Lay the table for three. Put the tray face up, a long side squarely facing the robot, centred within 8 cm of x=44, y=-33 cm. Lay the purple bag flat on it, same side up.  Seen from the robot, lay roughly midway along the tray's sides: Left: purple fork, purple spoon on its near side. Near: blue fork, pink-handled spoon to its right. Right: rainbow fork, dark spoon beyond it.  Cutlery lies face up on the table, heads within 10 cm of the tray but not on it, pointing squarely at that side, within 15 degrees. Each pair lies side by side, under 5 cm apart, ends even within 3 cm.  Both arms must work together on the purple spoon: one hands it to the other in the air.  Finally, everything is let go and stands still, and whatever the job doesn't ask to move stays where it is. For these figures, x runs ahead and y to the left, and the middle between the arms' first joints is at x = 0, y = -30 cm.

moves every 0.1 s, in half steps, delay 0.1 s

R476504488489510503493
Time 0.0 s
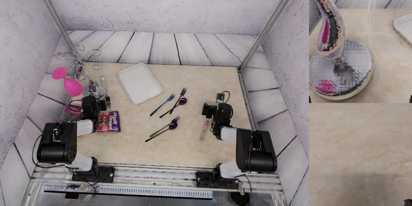C559 R584712377511549586599497489094 L416706386487542590599507512093

R453508475478520504493
R433506466470528507489
R437496466470538507493
R451500462468546509490
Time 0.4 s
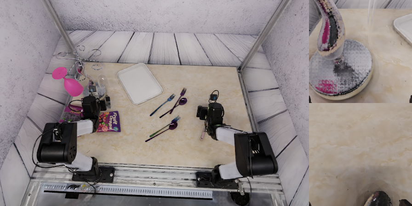C559 R573714373513559580599497487083 L416706386487542590599507512093

R456510453463550509493
R459514445461550511489
R457520442458550512493
R457526438458550512490
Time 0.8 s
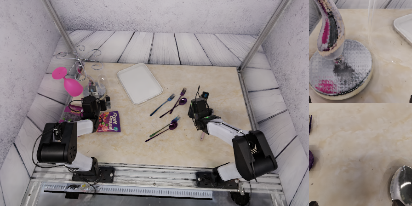C559 R561713370520571568596500471070 L416706386487542590599507512093

R455528436458550512493
R454524433458548512489
R452518434460548513493
R449516436462546515489
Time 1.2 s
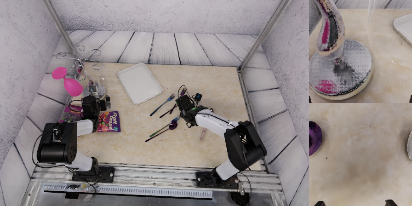C559 R550716364525584549589500454056 L416706386487542590599507512093

R445516434463546518493
R443516434462544520489
R439516433462544520493
R437514434464542522489
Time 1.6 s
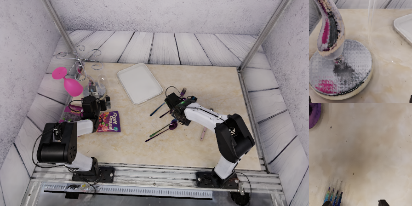C559 R539717358523592531579501439043 L416706386487542590599507512093

R433514433466542523493
R439512435466540523489
R445510443471536520493
R455508450474530517500
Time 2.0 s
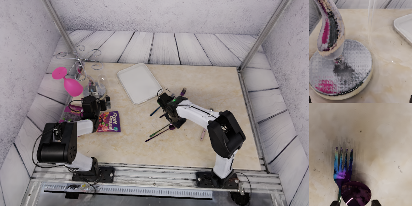C559 R527719351513598516567503426029 L416706386487542590599507512093

R472504462480522510500
R479504468483518507493
R479502472484516505493
R479504472486514504500
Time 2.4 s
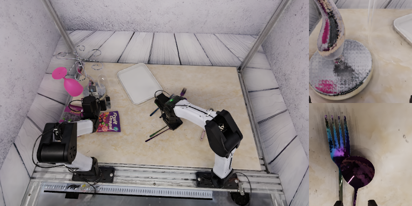C559 R522720347506600508559503419023 L416706386487542590599507512093

R481504473486512504500
R485502474487512502500
R486502479489510503500
R486504479489510501500
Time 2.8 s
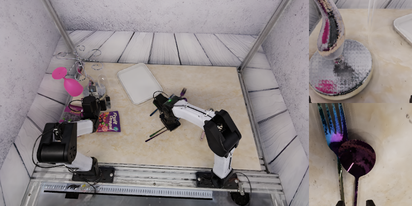C559 R518720345502600504555502417021 L416706386487542590599507512093

R488502479489508501500
R493502483492508499500
R495502488492506498500
R499500491493504496500
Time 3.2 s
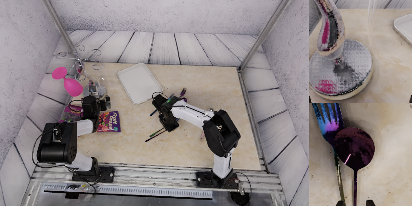C559 R516721344499600502552502415021 L416706386487542590599507512093

R501500492495502496500
R501500490495502496500
R504500489493502496500
R504500489495502496500
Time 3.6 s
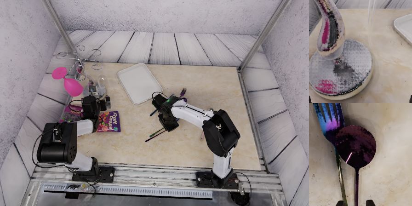C559 R516721344499600501552502414021 L416706386487542590599507512093

R505500491495500496500
R504502493
R503500497
hold
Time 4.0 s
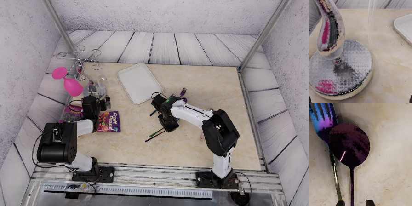C559 R516721343500600499551499414021 L416706386487542590599507512093

hold
hold
R499506504
R498512506
R496514507
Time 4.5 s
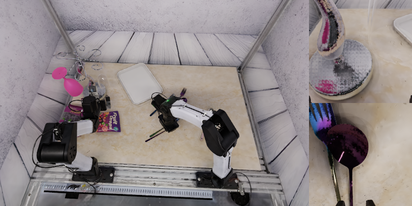C559 R516721342501600498551498414021 L416706386487542590599507512093

R495518509
R494518511
R494516511
R495518509
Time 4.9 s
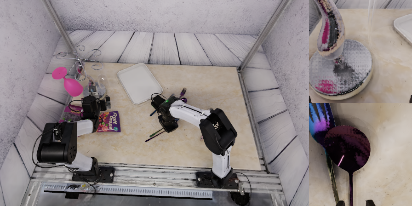C559 R516723343502600498551497414021 L416706386487542590599507512093

R498520508
R498520506
R501524503
R504526501
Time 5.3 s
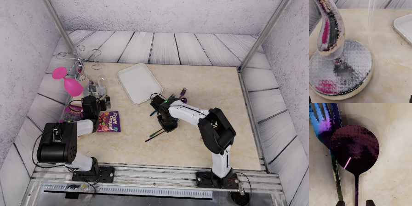C559 R515725344501600499551499414021 L416706386487542590599507512093

R505528497
R505530497
R505530497
R504528499
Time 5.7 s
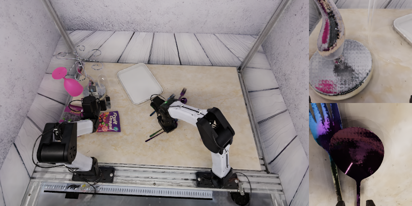C559 R515727344500600499551499414021 L416706386487542590599507512093

R505528497
R505528497
R507526498
R507528498
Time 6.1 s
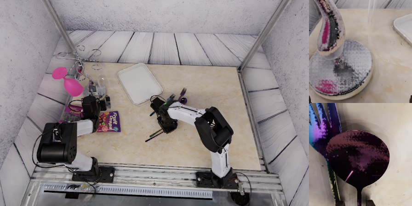C559 R515730344500600499551499414021 L416706386487542590599507512093

R507528498
R507528498
R500500500
R500500500
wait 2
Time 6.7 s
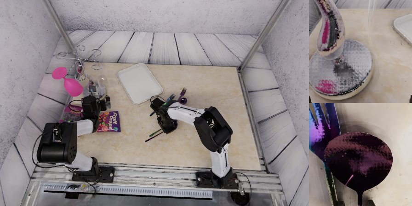C559 R515731344500600499551499414021 L416706386487542590599507512093

hold
hold
R502506501502500501489
R504508501502500501489
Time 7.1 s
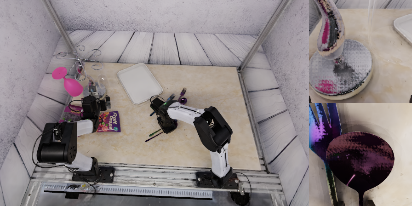C559 R514731344501600499551499414019 L416706386487542590599507512093

R504508501502500501485
R504508501502500501490
R504508501
R506510500
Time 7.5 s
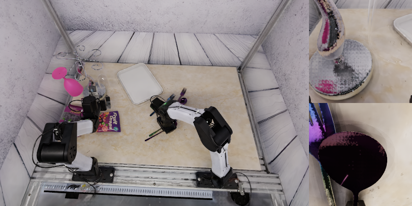C559 R514731344500600499551499414004 L416706386487542590599507512093

R504508499
R504486499
R506464500
R506442500
R504418499
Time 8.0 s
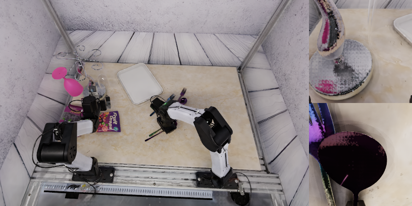C559 R515730344501600498551498414004 L416706386487542590599507512093

R501408504
R501406504
R504416501
R508424496
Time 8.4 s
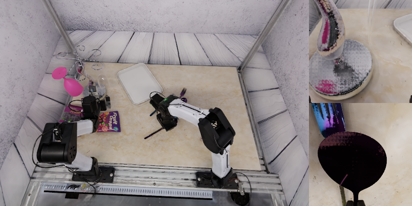C559 R514721345500600499551499414004 L416706386487542590599507512093

R508440496
R508452496
R507462498
R504466501
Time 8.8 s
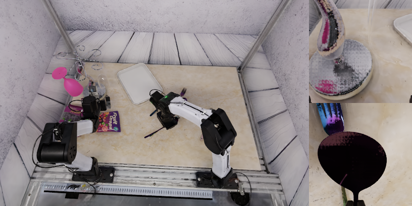C559 R515717344502600497551497414004 L416706386487542590599507512093

R501466503
R501466504505500504497
R500470506505500504497
R501480504
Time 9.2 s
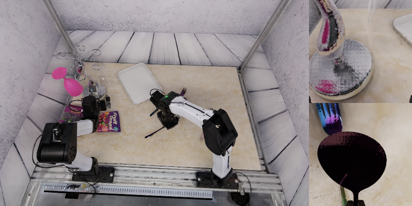C559 R515715344501600498551498414004 L416706386487542590599507512093

R502494501
hold
R502504501
R500504500
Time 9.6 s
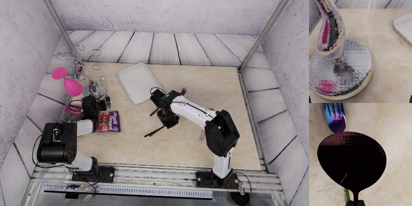C559 R515712344500600499551499414004 L416706386487542590599507512093

R517504512501484498497
R533506523501466498497
R549506532501454498497
R556508536501446498497
R555508532501442498497
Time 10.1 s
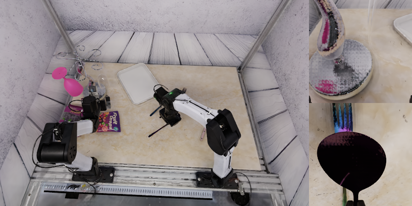C559 R519712348500600499562499421004 L416706386487542590599507512093

R554510530501438498497
R552510529500436500497
R553508531500436500497
R553508531500436500497
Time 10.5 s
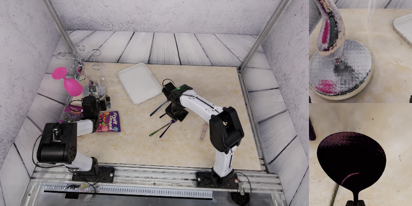C559 R528713353500600499580499441004 L416706386487542590599507512093

R551510531500434500497
R549510532500434500497
R548510534500434500497
R547512536500434500497
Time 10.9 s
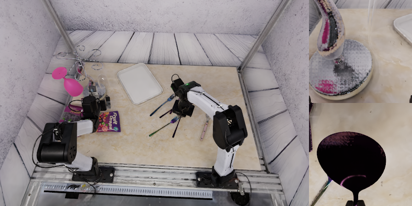C559 R536713358500600499594499466004 L416706386487542590599507512093

R547512538500436500497
R547514538500436500497
R547520538498436499497
R545522535496436499497
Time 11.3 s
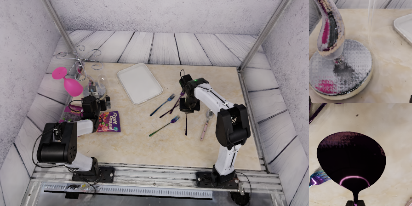C559 R545712364500600500600500493004 L416706386487542590599507512093

R545522537496434499497
R545522537496434499497
R547522538496436499497
R547522536496436499497
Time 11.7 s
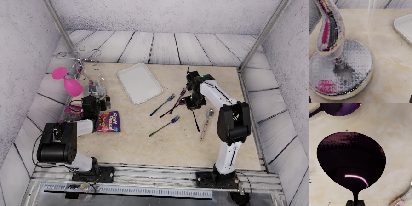C559 R553712369500600500597500522004 L416706386487542590599507512093

R547522536496436501497
R546522533496436501497
R545522535496436501497
R546524533496436501497
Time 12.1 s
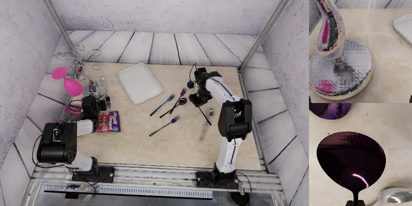C559 R561713375501600500587499549004 L416706386487542590599507512093

R544524533495436503497
R544524533495436503497
R544526533493436502497
R544526533493436502497
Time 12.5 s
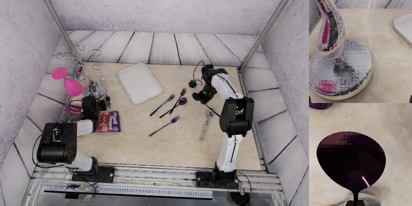C559 R570713381502600501570498571004 L416706386487542590599507512093

R545526531493436502497
R545528529493436502497
R546528527493436502497
R544532527492436504497
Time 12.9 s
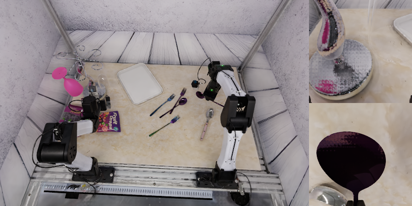C559 R578713387502600502547497588004 L416706386487542590599507512093

R544536527491436503497
R544548527491438503497
R539558523491442503497
R524556510491456503497
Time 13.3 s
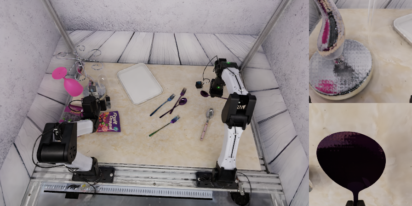C559 R586715393503600502520497598004 L416706386487542590599507512093

R510558501491470503497
R500558500494482505497
R497560501494490505497
R494566498494494506497
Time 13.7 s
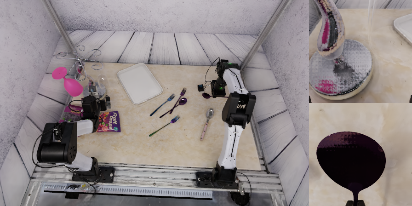C559 R589719394503600501506499600004 L416706386487542590599507512093

R494564498494496506497
R495562496494496506497
R495558496494498506497
R495558496494498506497
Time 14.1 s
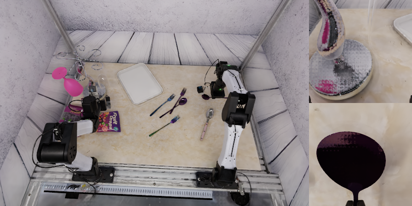C559 R589722395503600501503498600004 L416706386487542590599507512093

R495560494492500506497
R494558494492500506497
R494554492492500506497
R495548490492500506497
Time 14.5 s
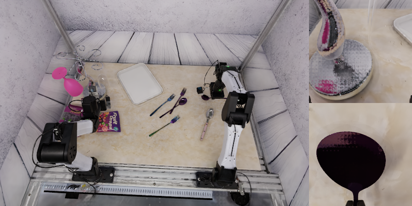C559 R589724395503600502503498600004 L416706386487542590599507512093

R495544490492500506497
R494542492492500506497
R495542490492500506497
R495538490492500506497
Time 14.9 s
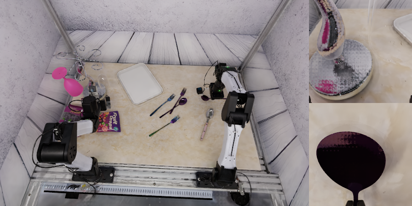C559 R589726395503600501503499600004 L416706386487542590599507512093

R494524492496500505497
R496506499
R497496503
R497496503
